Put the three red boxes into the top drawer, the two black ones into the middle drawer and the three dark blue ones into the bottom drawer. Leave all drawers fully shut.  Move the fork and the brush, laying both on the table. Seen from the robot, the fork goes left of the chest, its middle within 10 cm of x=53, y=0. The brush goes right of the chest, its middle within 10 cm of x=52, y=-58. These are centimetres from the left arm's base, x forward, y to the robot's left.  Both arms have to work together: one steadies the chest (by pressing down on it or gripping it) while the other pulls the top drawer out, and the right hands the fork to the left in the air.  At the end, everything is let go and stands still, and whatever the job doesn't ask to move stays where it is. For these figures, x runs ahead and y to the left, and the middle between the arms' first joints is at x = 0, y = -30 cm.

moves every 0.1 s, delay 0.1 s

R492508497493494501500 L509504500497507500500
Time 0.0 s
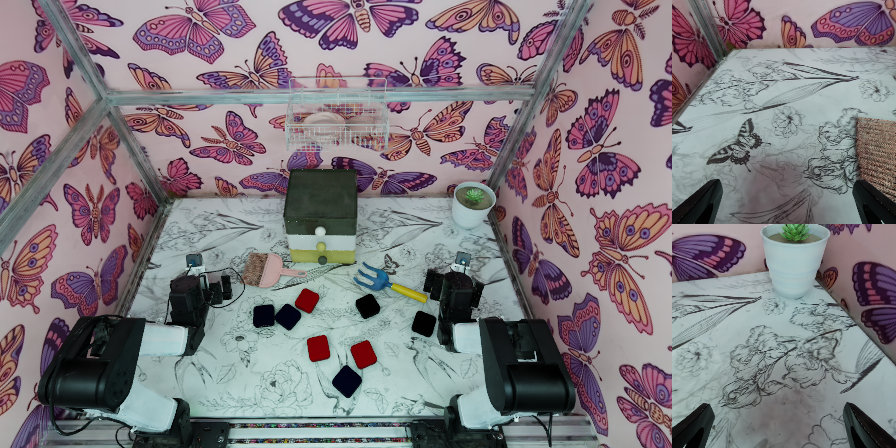C551 R580705374531542585595497468093 L408707374481541589598509517092

R485517494487487503500 L517507500494514501500
R474519490478477504493 L531509500491525502492
R467515489474469506493 L541508500489534502492
R463506491472464505490 L546502503490541503489
R461506488469461503494 L549497504491545504493
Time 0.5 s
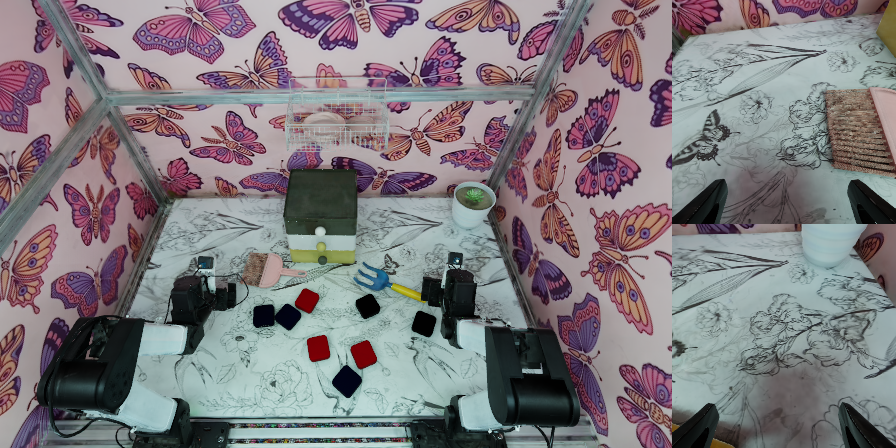C551 R573710373509562578600497492084 L417712373505552585599510489082

R461508484467459500490 L551497503491546505490
R464509481466459497493 L551499500491547506493
R467512479465460493490 L549503498490546508489
R469513477465460491494 L548508496490546509492
R469510477467460487490 L548508494490546510489
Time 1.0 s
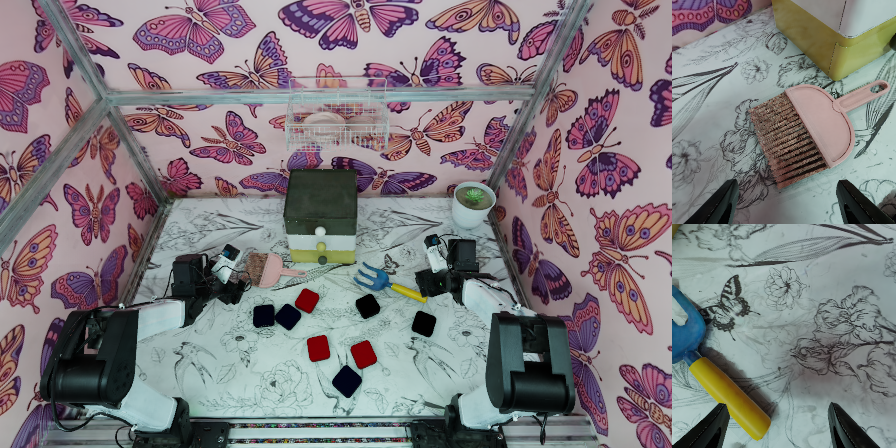C551 R562710374483585549593496538069 L433710378541562568579514440065

R469508477468459485493 L549507492491547510493
R471506479470460482490 L548506491492547510489
R476505480472461479494 L546506489493546510493
R479504483476464478492 L544506488494546511489
R481503486479467478495 L544506488495545511493
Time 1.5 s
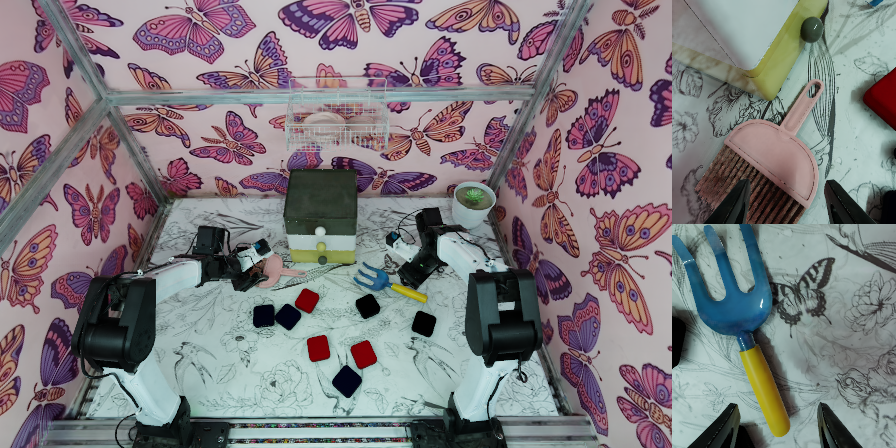C551 R549711375485597517567497575055 L448711381558572539539517410050

R486502489485475482495 L541504491497542510490
R490501491489482487500 L538503492497538508494
R498501490492491492500 L530501495498528505495
R501499493495496496500 L523499499499519502500
R502500493496498497500 L513499495498511500500
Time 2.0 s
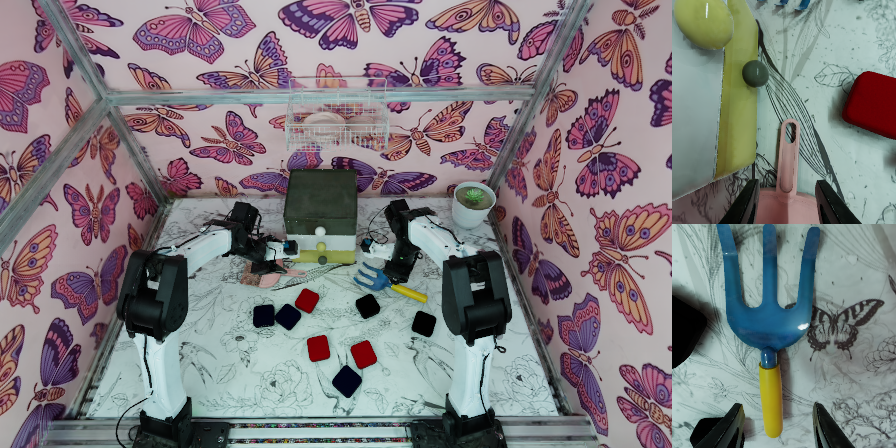C551 R542712376498600505545497589050 L463711385560579514494521402038

R501500493496498498500 L508499494497506499500
R501500493496498498500 L505500493497504499500
R500499493496498498500 L505500495497503498500
R500500493496498498500 L505499496497503498500
R500499493496498499500 L506499496497503498500
